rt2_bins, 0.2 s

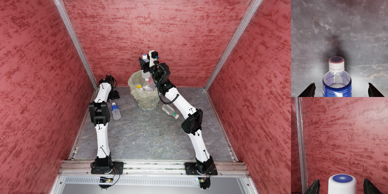R 548 75 480, 78 54 32, 57 -82 0, 55. L 494 340 97, 14 5 -99, 36 -93 1, 65. Camera -126 68 903, 63 -1 -77, 1 -100 1

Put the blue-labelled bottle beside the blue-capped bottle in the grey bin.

0 128 128 127 128 128 128 214 128 128 128 128 128 128 74
